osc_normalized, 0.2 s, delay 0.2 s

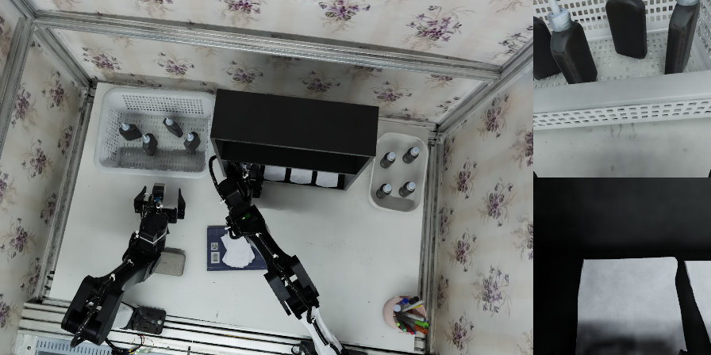R 504 56 29, 84 6 -54, 8 -100 0, 65. L 375 285 78, 89 18 -41, 14 -98 -13, 95. Camera 157 -62 1481, 22 4 -97, 20 -98 1

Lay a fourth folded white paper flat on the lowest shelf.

[0.003, -0.001, 0.000, 0.000, 0.000, 0.000, -0.65, 0.000, 0.000, 0.000, 0.000, 0.000, 0.000, -0.99]
